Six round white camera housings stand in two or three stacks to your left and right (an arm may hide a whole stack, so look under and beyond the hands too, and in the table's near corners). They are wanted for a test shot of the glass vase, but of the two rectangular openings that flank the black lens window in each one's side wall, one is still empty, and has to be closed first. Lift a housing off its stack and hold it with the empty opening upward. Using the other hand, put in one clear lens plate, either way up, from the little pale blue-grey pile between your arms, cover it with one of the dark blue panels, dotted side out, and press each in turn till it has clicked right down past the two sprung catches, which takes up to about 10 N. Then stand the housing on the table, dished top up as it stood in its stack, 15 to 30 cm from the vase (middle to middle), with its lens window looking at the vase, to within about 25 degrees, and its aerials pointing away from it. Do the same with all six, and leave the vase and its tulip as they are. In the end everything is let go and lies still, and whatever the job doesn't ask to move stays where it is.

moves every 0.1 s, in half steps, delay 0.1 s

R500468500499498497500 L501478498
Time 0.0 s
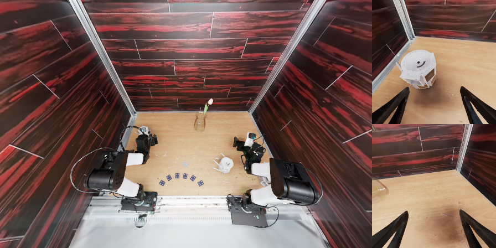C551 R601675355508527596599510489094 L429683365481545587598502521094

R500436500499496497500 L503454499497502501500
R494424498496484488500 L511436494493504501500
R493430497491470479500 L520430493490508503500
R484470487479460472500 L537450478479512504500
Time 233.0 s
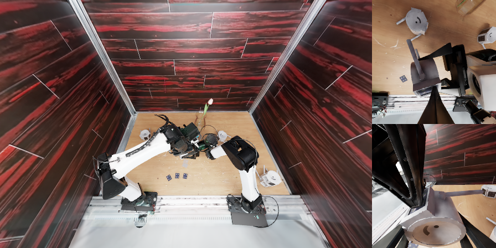C551 R493663321409497460460520589072 L498653320513596525595481524000

R481572516457502474490 L464524492498476514500
R488572523457510474490 L469528502499484513500
R492572529457514474490 L474532511501488513500
R493570532457516474490 L474536515501492513500
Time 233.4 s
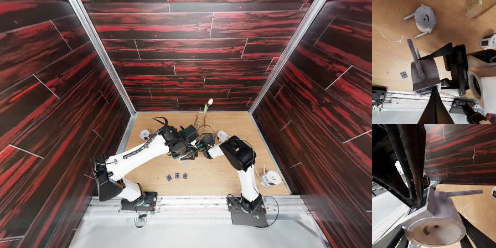C551 R491664319411498454455521587072 L496654318512596525593481531000

R495570534458518476490 L474536517500492515500
R495566534460518477490 L474538517500492515500
R496560531462518478490 L474540517500494515500
R498554527463516479490 L477536514501494513500
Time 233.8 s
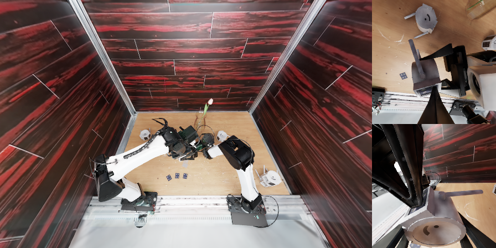C551 R490666320411498454455524586072 L496656319510596526593481532000

R498548525467514480490 L480528511499496513500
R498540516471510482490 L483522510499496513500
R500534511475508483490 L485518509500496511500
R501528507477504486490 L485518509500496511500
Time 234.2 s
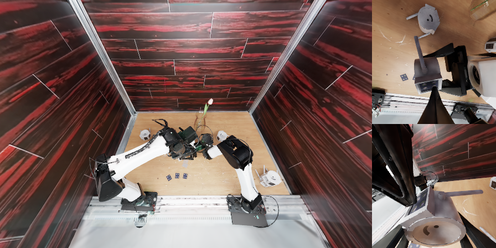C551 R489669322409499459461533586072 L495658320509596526593482533000

R506524502483502489490 L486516507500496511500
R504518500488500493490 L487514505499498508500
R505512498492500494490 L490510503500498506500
R502506496 L491504501
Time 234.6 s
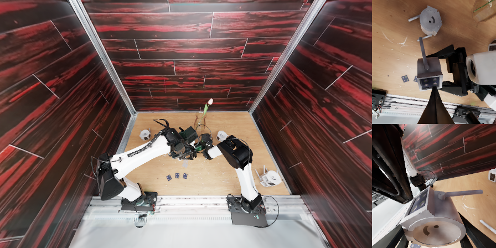C551 R490672323408500461464539584072 L494660321505596526593486534000

R502502496 L496502498
hold
R501496498
R501496498
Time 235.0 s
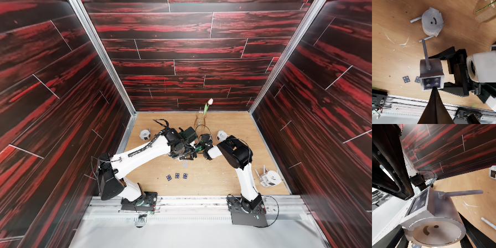C551 R490673322408500461464541584072 L493660321504596526593487534000

R501496498
R501496498
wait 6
L500506500
L499512502
L500516504
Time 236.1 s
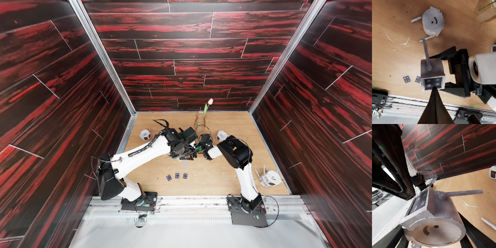C551 R490673322408500461464541584072 L492661320503597525593488535000

L503512508
L506512511
L505514513
L504518512
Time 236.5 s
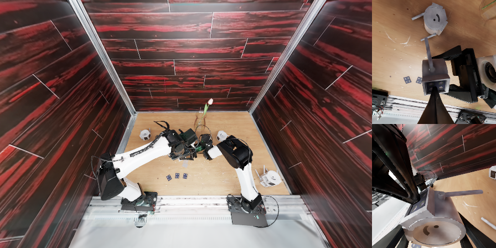C551 R490673323408500461465542584072 L492663320503597525593488535000

R497496501 L501524513
R496492500 L498532514
R496486500507498505490 L498538514
R496482498510498506490 L495546513
